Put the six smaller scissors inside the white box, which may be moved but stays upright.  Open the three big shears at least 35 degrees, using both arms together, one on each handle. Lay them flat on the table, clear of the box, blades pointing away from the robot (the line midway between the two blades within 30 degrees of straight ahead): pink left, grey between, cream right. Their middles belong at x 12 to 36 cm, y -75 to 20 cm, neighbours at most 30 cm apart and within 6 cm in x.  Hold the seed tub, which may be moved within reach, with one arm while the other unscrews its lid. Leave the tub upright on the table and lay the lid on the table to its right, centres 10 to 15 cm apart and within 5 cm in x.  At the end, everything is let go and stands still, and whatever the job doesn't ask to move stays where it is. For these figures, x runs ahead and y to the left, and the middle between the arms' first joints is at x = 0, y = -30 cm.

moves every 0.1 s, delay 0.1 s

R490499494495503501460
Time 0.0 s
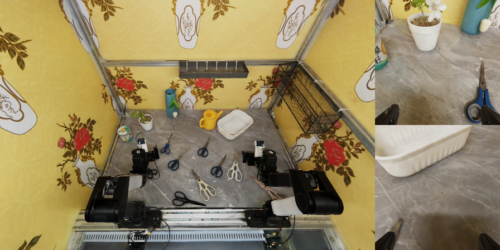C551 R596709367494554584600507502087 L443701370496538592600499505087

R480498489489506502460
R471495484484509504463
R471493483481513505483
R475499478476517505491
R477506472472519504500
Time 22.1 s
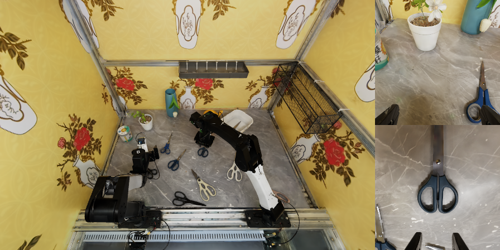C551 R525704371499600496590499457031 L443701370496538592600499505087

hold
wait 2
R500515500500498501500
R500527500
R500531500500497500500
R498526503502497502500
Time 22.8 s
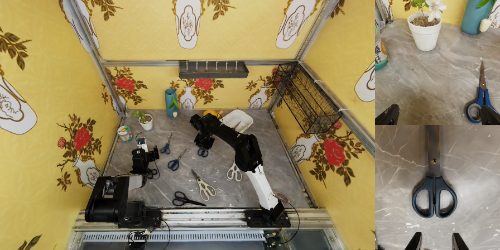C551 R526710370501600494590497456031 L443701370496538592600499505087

R496521506503497503500
R497521504503497502500
R497514504503497502500
R497512504502498502500
R498511503502498501500
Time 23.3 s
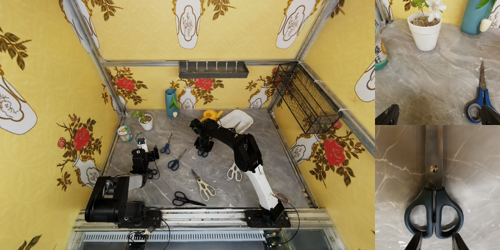C551 R526717370500600495590498457031 L443701370496538592600499505087

R499512502
R501514500
R501515499
R501515499
R501513500
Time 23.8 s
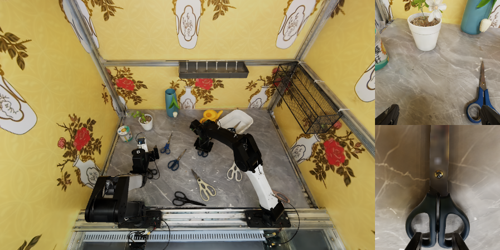C551 R525720371499600496590499457031 L443701370496538592600499505087

R501512500
R501509500
R501507499
R501506499
R502506499
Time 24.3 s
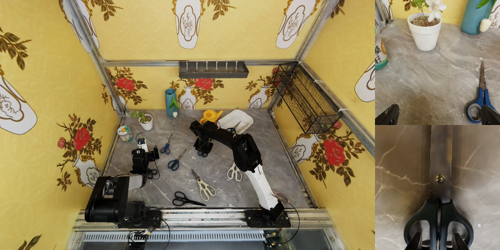C551 R525722371499600496591500457031 L443701370496538592600499505087

R502506499
R502505499
R501503500
hold
R501502499
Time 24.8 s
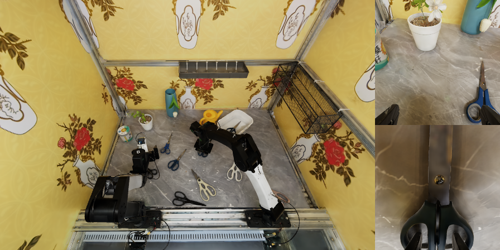C551 R525723371499600496591499459031 L443701370496538592600499505087

R501502499
R501502499
R501502499
R501502499
R501502499
R501502499
R501502499
R501502499500500500469
R501502499500500500469
R502502499499500499485
R502501499499500499485
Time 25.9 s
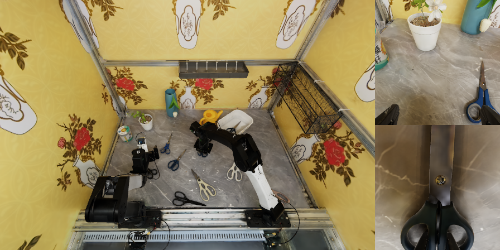C551 R525723371498600497591500459016 L443701370496538592600499505087

R502501499499500499485
R502501500
R502501500
R502492500
R502483500
R502466500
R501450501
R498436504
R499431502
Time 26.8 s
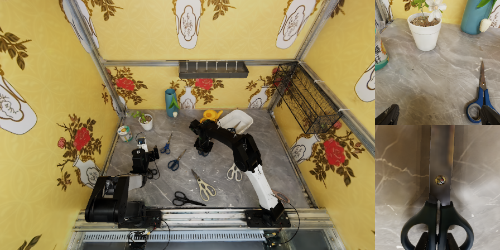C551 R525717371500600495591498460016 L443701370496538592600499505087

R502448499
R505469495
R507486494
R504488497
R501488500
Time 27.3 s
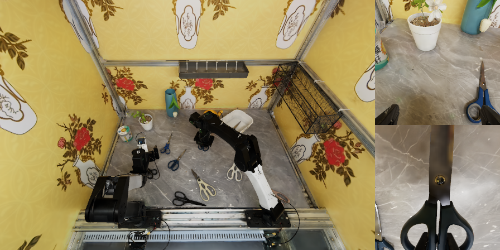C551 R525704371500600495591498460016 L443701370496538592600499505087

R500488502
R499488503502501502490
R499489504503501502490
R499491503
R499494501
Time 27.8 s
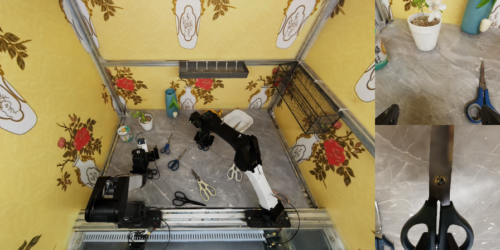C551 R525703371500600495591498460016 L443701370496538592600499505087

R499494501
R500494501
R500494501
R500494501
R500495501
R500496501
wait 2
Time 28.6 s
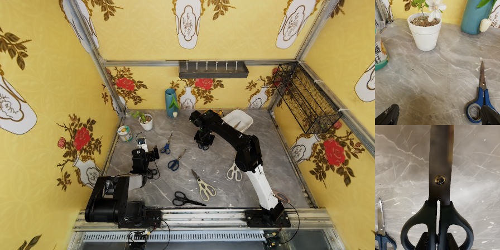C551 R525701371499600497591500460016 L443701370496538592600499505087

R500503499
R500503499
R500502500
R500502500
R500502500
R500502500
R500502500
R500502500
R511501510501504501490
R523499520503509502490
R526498523504511502490
R531493529506514503490
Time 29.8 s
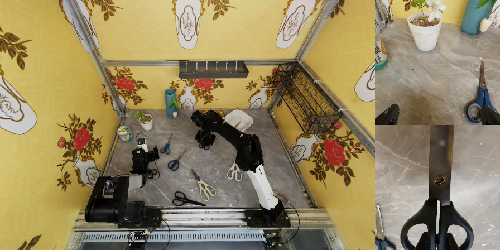C551 R528703373499600496590499456016 L443701370496538592600499505087

R530488532509515505490
R529487532509515505490
R531487533510516505490
R531488535510516505490
R531490533509516504490
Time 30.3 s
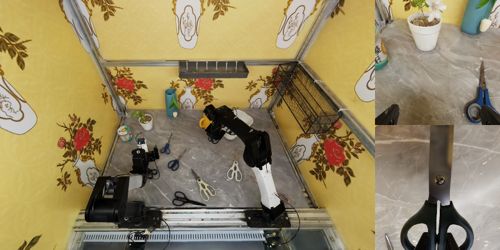C551 R543701384496600504579505438016 L443701370496538592600499505087

R531489534509516504490
R531489534509516504490
R531489535510516505490
R531488537511516505490
R531487538511516505490
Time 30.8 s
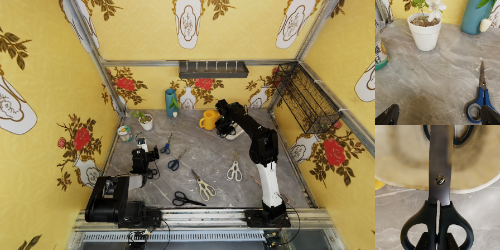C551 R557700395494599512563513424016 L443701370496538592600499505087

R531486538511516504490
R530490540511516504490
R530499540510516504490
R531509539508516503490
R522527531504512502490
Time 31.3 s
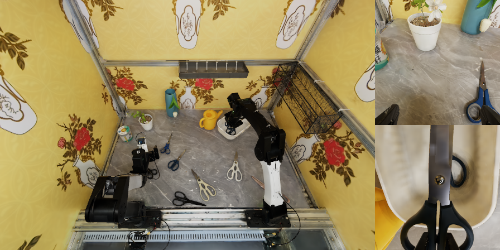C551 R571695407494597525545525414016 L443701370496538592600499505087

R512537523501507501490
R503540516500503501490
R500536512
R499534509499501500490
R498530508
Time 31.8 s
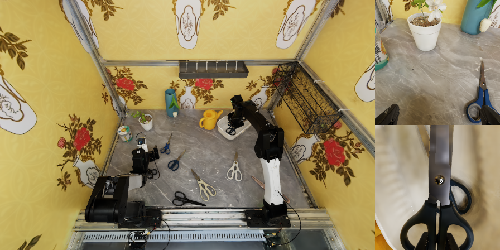C551 R576704413495596527537527411016 L443701370496538592600499505087

R498529507
R499528505498500500490
R499524505
R499523505
R499521505
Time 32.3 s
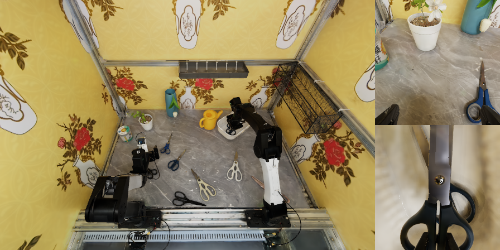C551 R576709414495597526536526410016 L443701370496538592600499505087

R499520505
R499521504
R498522503
R499520503
R499518503
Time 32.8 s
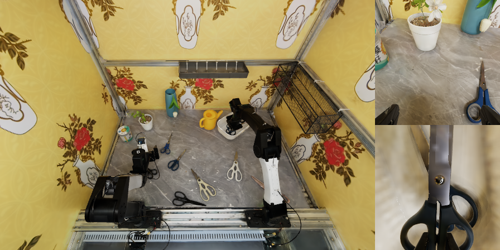C551 R576711414495596526536526411016 L443701370496538592600499505087

R499518502
R499518502
R499518501
R499515501
R499509500
